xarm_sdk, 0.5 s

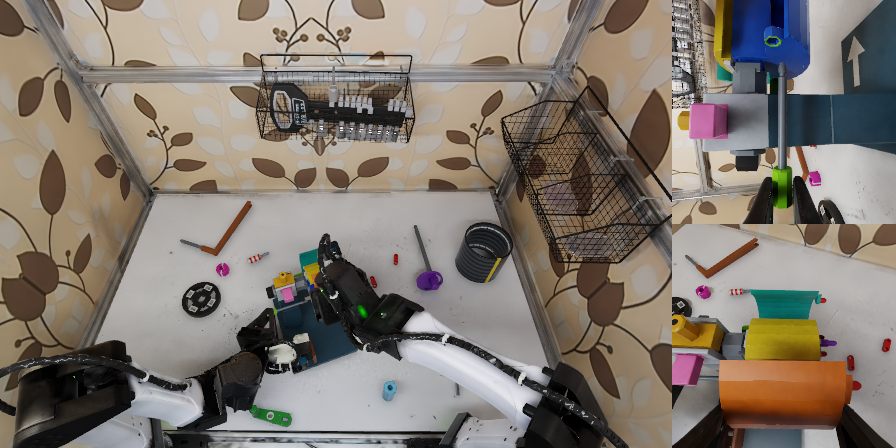R 278 -53 203, 69 31 -66, 40 -92 -2, 71. L 250 89 129, 97 -16 -17, -18 -4 -98, 12. Camera -112 -78 901, 63 3 -78, 2 -100 -2
right.set_servo_cartesian([278.4, -53.2, 202.8, -178.5, -48.8, 22.1])
right.set_gripper_position(663)
left.set_servo_cartesian([249.7, 88.7, 128.9, -99.7, -3.6, -98.4])
left.set_gripper_position(112)

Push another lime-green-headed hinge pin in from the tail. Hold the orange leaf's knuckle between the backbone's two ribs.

right.set_servo_cartesian([282.6, -52.9, 185.9, -179.7, -45.7, 23.1])
right.set_gripper_position(281)
left.set_servo_cartesian([249.7, 88.6, 129.0, -99.7, -3.7, -98.5])
left.set_gripper_position(0)
